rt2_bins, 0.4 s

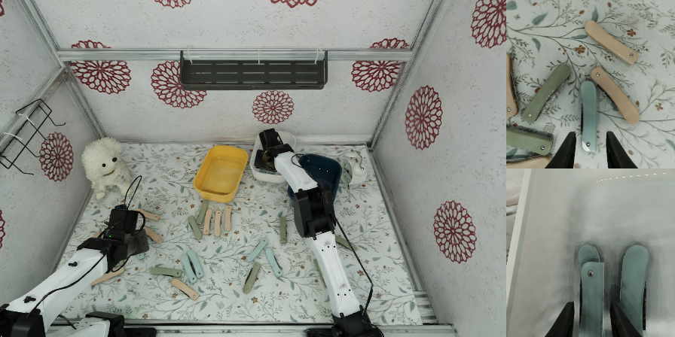R 619 -106 32, 55 14 -82, -10 -97 -23, 37. L 266 308 69, 51 17 -84, 31 -95 -1, 28. Camera -130 -62 893, 64 0 -77, 0 -100 0

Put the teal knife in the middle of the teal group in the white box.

0 113 131 161 128 128 128 154 128 128 128 128 128 128 183
